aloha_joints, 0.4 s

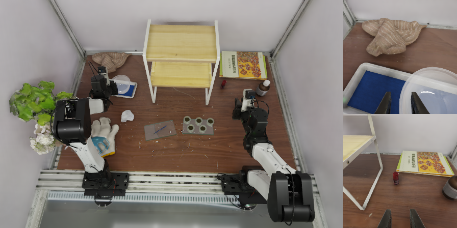R joints 1 59 15 29 -4 -1, 336 -289 151, 96 9 -27, 9 -100 0, 24. L joints 4 106 49 26 -1 0, 486 347 72, 85 8 -52, 9 -100 -1, 27. Camera -146 -8 949, 46 3 -89, 2 -100 -2
[0.072, 1.856, 0.860, 0.452, -0.019, -0.003, 0.29, 0.024, 1.028, 0.270, 0.504, -0.076, -0.015, 0.26]

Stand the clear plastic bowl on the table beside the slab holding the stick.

[0.073, 1.872, 0.883, 0.439, -0.011, 0.002, 0.30, 0.024, 1.028, 0.270, 0.504, -0.076, -0.015, 0.25]
